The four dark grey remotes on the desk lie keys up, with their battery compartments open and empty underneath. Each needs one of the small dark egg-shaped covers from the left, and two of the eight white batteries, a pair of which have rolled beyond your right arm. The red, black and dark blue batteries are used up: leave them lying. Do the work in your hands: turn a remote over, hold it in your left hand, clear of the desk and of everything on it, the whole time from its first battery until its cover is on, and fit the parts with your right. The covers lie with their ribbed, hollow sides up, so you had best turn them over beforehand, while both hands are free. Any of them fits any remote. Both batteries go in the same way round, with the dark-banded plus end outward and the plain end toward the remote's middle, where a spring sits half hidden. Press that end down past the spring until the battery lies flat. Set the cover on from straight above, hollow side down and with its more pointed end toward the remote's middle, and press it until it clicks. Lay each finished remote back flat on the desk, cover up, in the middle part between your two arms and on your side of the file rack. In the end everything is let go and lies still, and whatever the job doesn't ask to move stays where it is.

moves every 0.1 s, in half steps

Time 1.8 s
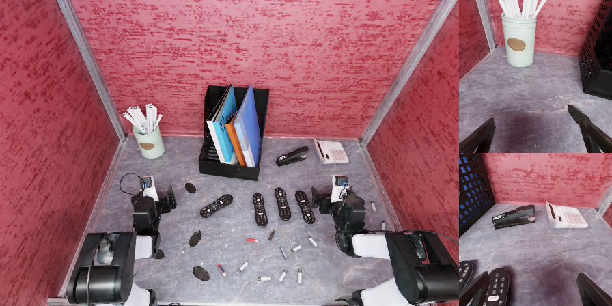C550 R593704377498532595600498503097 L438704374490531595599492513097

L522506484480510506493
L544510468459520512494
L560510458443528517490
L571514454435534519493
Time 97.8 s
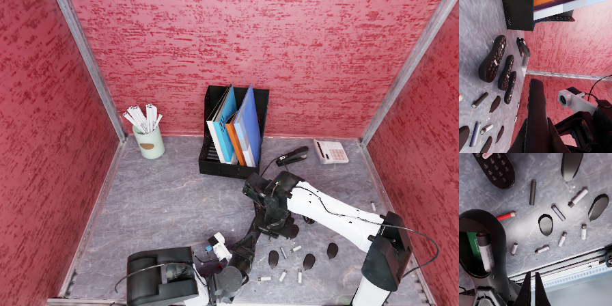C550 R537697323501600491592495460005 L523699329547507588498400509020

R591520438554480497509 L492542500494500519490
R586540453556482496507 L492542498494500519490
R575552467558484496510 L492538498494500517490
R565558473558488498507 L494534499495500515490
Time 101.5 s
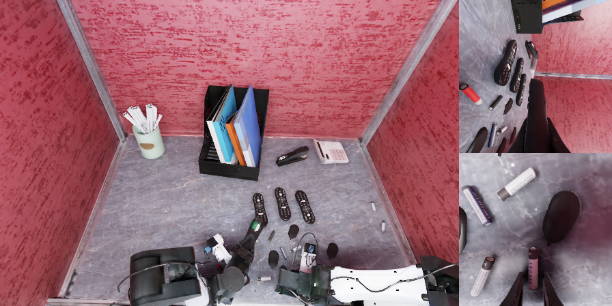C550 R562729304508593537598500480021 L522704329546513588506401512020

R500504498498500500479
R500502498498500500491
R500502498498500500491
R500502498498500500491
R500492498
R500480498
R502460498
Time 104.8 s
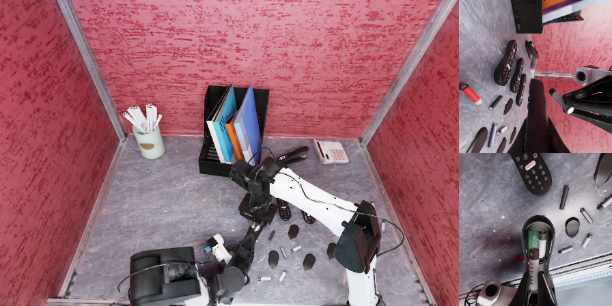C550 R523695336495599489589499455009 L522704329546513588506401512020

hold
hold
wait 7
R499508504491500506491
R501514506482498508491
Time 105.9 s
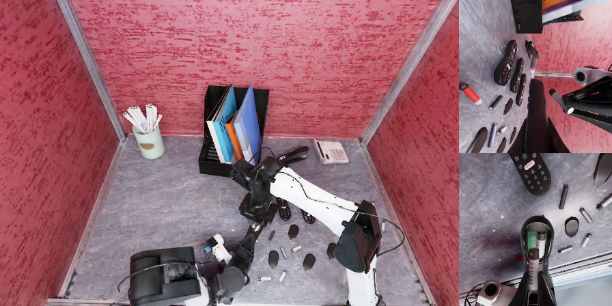C550 R524695336494599487589500455009 L522704329546513588506401512020

R501520506477498511491
R499522504478498510491
R495526495482496506491
R493526492489496504491
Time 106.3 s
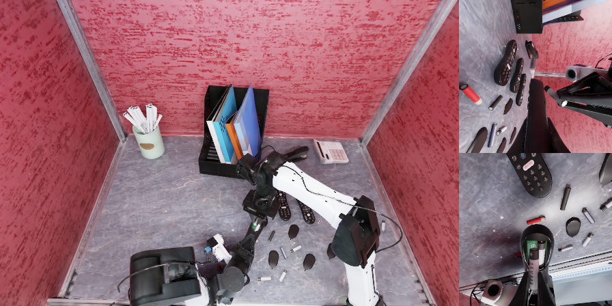C550 R525697338489597480589500454009 L522704329546513588506401512020

R493524492494496501491
R495524495494498499491
R497524497
R497524497
R497524497
R497524497
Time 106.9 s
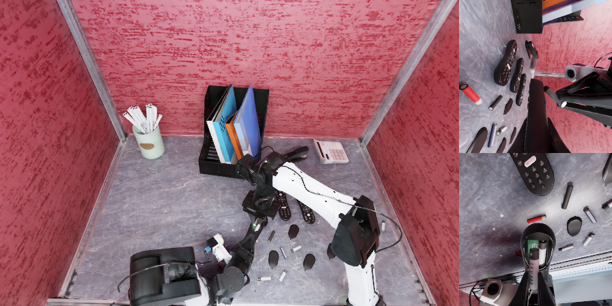C550 R524697338489597479589501455009 L522704329546513588506401512020

R498524498
R498520498
R498512498
R498504498
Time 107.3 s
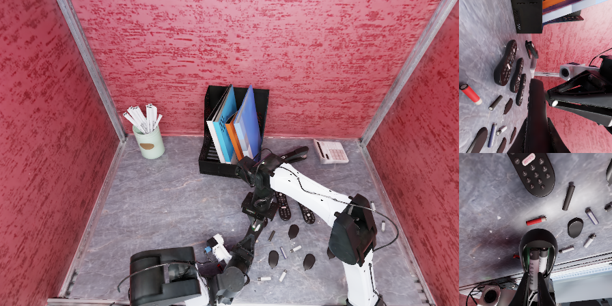C550 R524700338490597477589499455009 L522704329546513588506401512020

hold
hold
R502492498500500500514
R504488499500500500508
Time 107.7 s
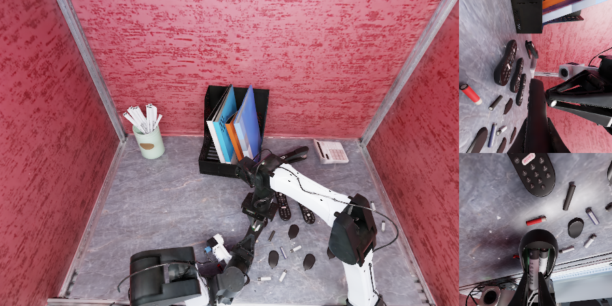C550 R524700337489597477589499455015 L522704329546513588506401512020

R502488498500500500506
R502488498
R503484497514500493500
R501478496530500486500
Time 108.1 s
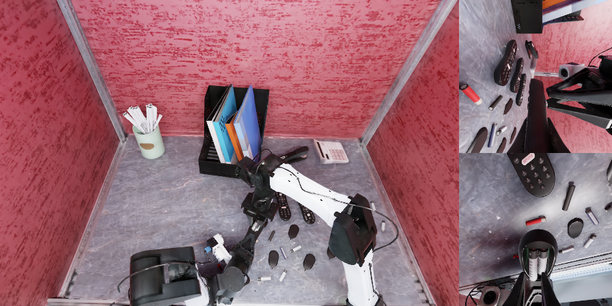C550 R524701337491597478590498456017 L522704329546513588506401512020

R503478497527502487500
R502476498522502492500
R504474509516506499500
R507478514513506499500
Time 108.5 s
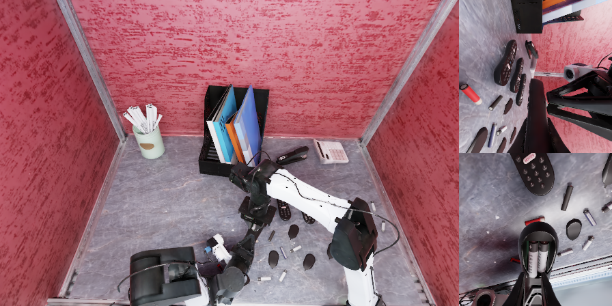C550 R523700335495599484590497458017 L522704329546513588506401512020

R508480512510506500500
R506478509510504500500
R505480507508504502500
R503484505506502501500
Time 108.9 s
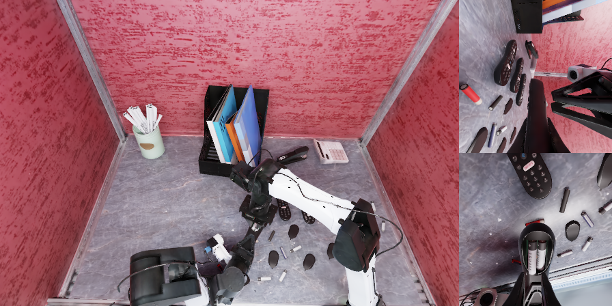C550 R524698336495599488590499456017 L522704329546513588506401512020

R501492504
hold
hold
hold
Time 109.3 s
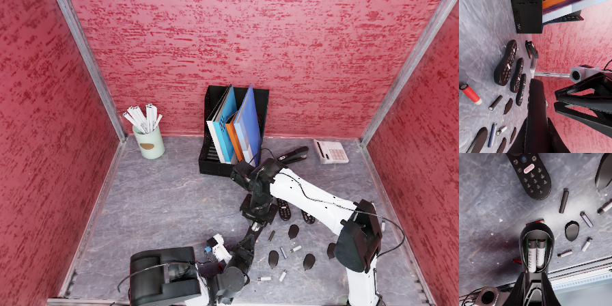C550 R524698337495599489590499456017 L522704329546513588506401512020

R498504502500502500489
R497508503500502500489
R497512503
R498518502
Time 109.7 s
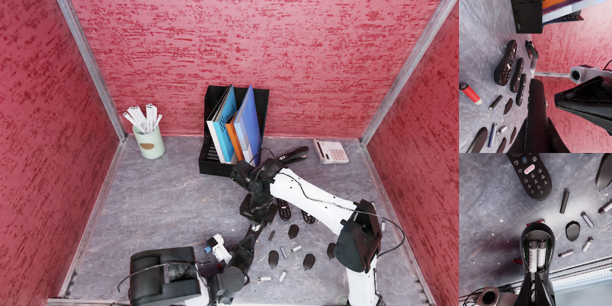C550 R524698337495599489589500455003 L522704329546513588506401512020

R498524500
R500528498
R497546493 L498484500
R494560491 L498470500
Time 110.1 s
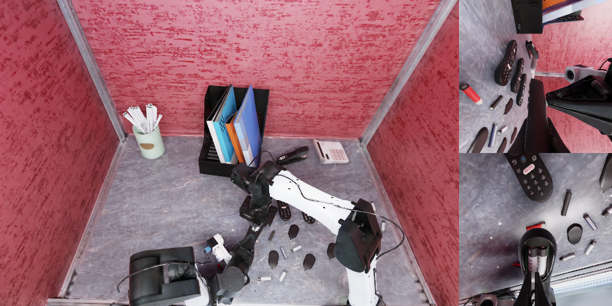C550 R524701337495599489589499455003 L522704329546513588507401512020

R492566488 L500460500
R492558490 L502448502502500490490
R493548492 L505442503504498482490
R497542493 L507436506507498475490
